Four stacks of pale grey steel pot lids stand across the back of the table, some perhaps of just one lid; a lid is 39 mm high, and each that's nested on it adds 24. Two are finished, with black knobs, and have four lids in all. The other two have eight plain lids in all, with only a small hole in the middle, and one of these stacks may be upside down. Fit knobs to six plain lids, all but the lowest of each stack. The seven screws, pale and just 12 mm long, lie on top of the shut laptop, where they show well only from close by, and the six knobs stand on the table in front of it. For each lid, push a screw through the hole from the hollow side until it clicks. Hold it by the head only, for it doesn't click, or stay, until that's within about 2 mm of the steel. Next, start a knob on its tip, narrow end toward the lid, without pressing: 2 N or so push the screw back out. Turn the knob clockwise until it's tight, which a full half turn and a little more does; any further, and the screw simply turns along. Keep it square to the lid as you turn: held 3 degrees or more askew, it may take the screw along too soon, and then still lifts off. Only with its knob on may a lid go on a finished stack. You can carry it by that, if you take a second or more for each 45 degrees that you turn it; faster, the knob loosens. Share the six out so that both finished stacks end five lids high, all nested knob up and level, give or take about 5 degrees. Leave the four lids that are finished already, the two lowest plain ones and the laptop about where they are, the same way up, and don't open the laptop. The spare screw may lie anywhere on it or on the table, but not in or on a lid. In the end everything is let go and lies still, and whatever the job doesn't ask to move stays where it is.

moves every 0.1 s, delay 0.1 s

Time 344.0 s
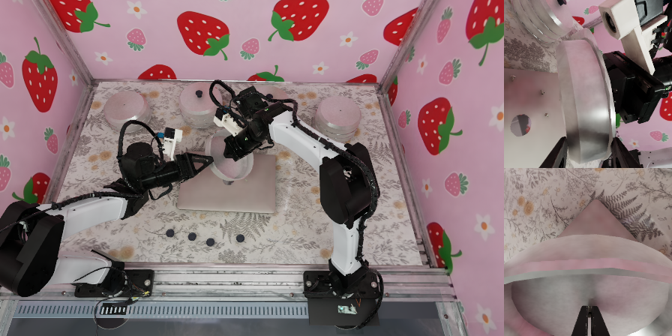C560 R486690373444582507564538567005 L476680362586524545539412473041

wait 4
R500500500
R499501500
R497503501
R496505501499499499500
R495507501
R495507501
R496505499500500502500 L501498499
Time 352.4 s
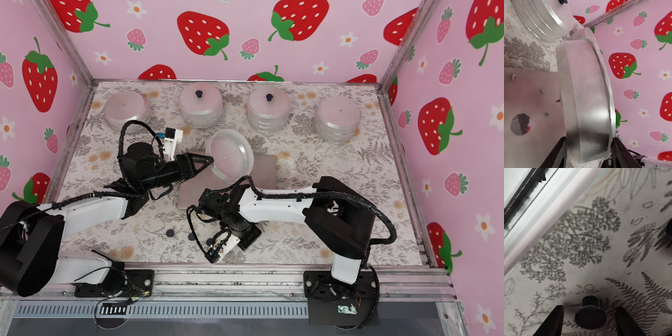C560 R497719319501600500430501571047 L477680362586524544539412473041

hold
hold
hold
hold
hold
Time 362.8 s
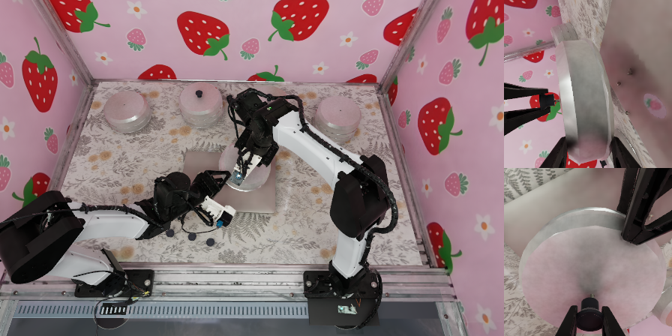C560 R503685365480597516416475547023 L487693355569534564459591496041

R499500501500500500490 L500497501
L500498500
R499500501500500500504 L501498501
L501498501
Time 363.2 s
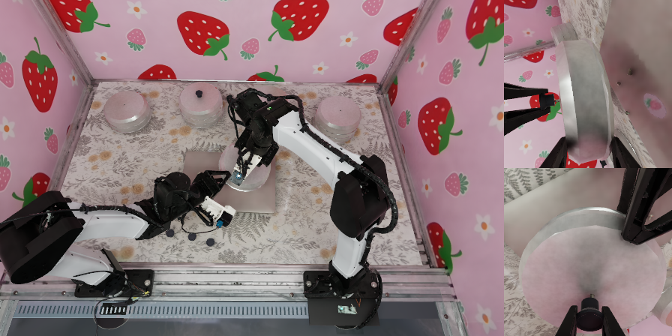C560 R503685365480597516416475547023 L487693355569534564459591496041

L501498501
L501498501
R499501501500500500490 L501498500
R500501501500500500504
hold
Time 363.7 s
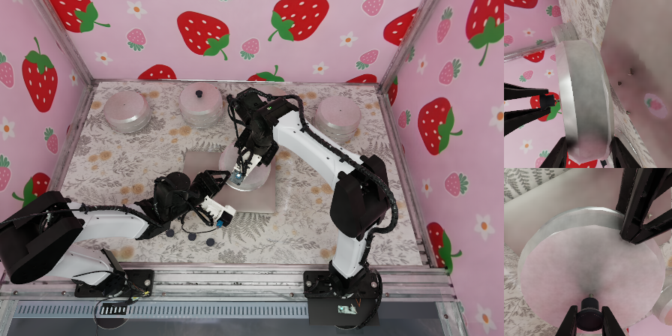C560 R503685366480597516416474547023 L487692355569534564459591496041

hold
R500501500500500500490
hold
R500501500500500500504
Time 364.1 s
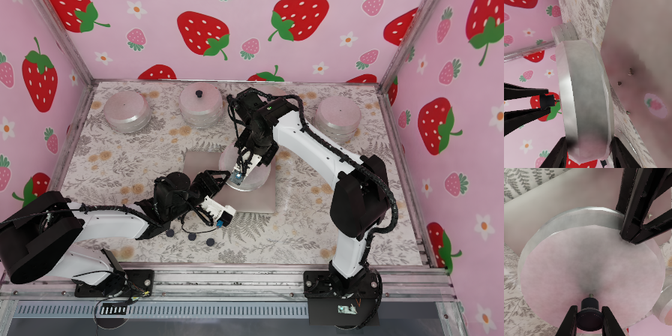C560 R503685366480597516416474547023 L487692355569534564459591496041

R500500499
hold
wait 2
R500500499500500500490
R500500499500500500504
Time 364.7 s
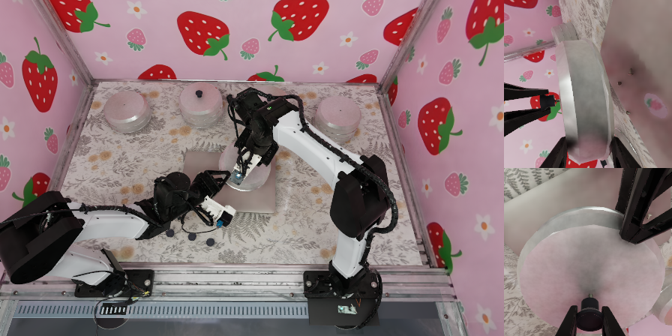C560 R503685366480597516416474547023 L487692355569534564459591496041

hold
hold
R500500499500500500490
hold
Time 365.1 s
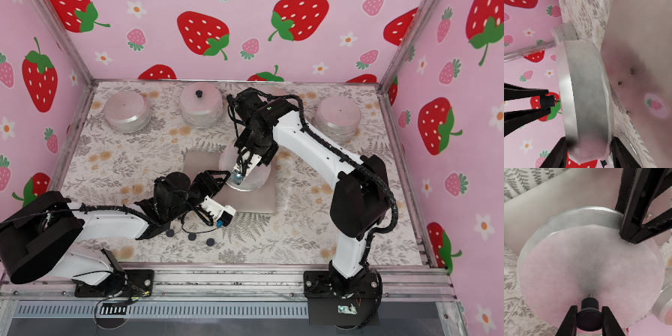C560 R503685366480597516416474547023 L487692355569534564459591496041

R500500499500500500504
hold
hold
hold
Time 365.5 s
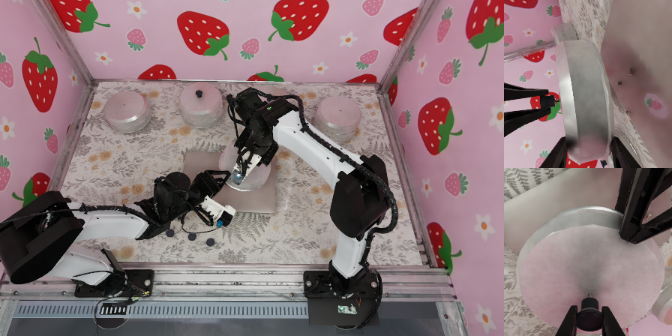C560 R503685366480596516416474547023 L487692355569534564459591496041

hold
hold
R500500499
R500500499500500500490
R500500499500500500504
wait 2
R501498500500500500490 L499502501
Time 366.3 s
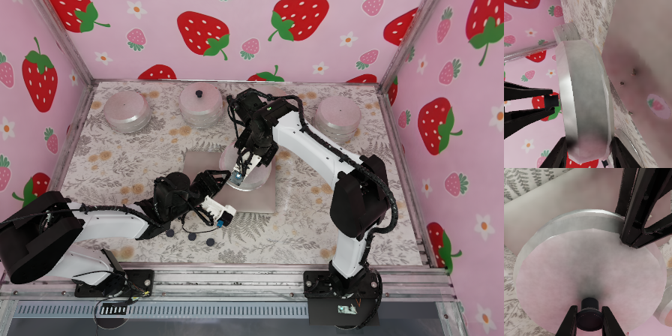C560 R503685365479597516416474547023 L488692355569533564460592497041

hold
R500499500500500500504
hold
hold
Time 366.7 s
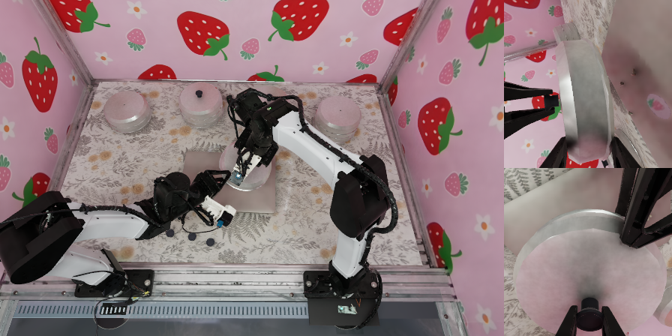C560 R503685365479597516416474547023 L488692355569533564460592497041

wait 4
R499499500499501499500
R499499501499503499500
R499499502497512501500
R499502502495520503500 L499503499
R498503501493528504490 L498504499
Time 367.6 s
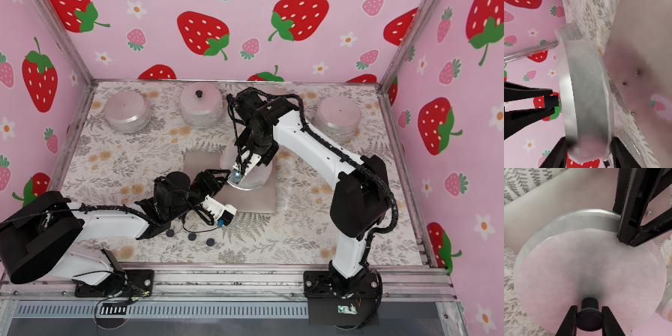C560 R503684366480597516419474552023 L488691355570532564461592497041

R498504501491533505504 L498504499
R498504501489543507500 L498504499
R498505502488551508500 L498504499
R497505502486560510490 L498504499
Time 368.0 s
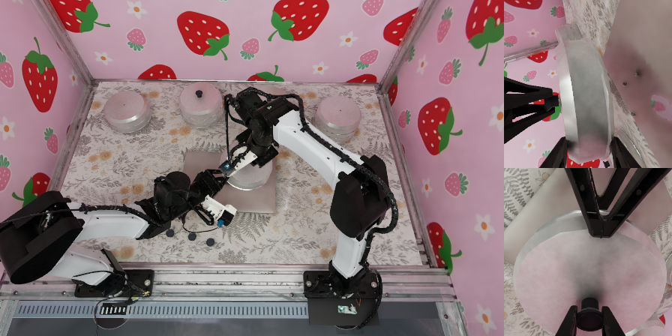C560 R503684366480597516442475578023 L488691355570532564461592497041

R497505501484567511490 L498504499
R497505502483571512504 L498504499
R497505502483573512500 L498504499
R497505502482574512500 L498504499
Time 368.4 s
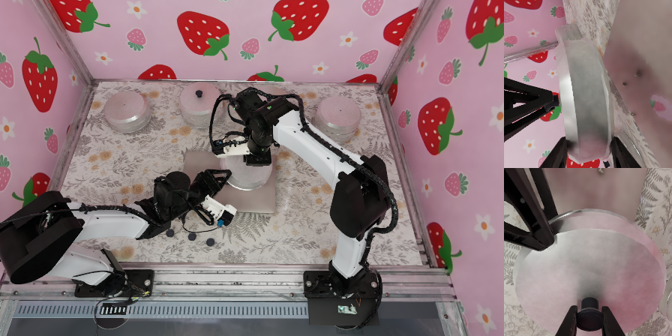C560 R503684366480597516502484599023 L488691355570532564461592497041

R497506502482574513500 L498504499
R497506502482574513500 L498504499
R496505502483574513500 L498504499
R496505502483574513500 L498504499
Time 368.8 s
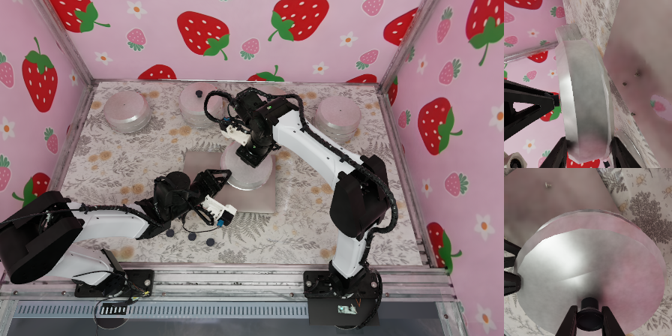C560 R503684366480597516567502574023 L488691355570532564461592497041

R496505502483574513500 L498504499
R496505502483575513500 L498504499
R496505502483575513490 L498503499
R496505503483575513504 L498503499
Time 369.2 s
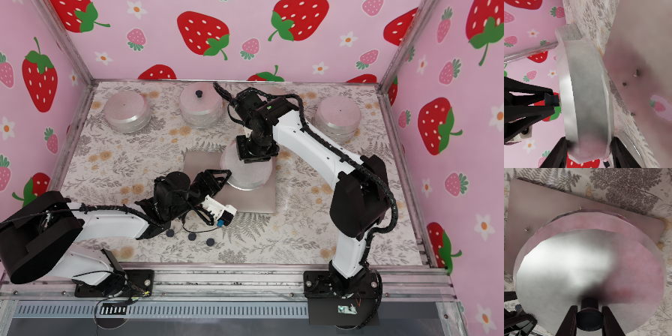C560 R503684366480597516598519511023 L488691355570532564461592497041

R497505503483574513500 L499503499
R498505504484574512490
R498505504484575512490
R497505504485571512504 L501496502
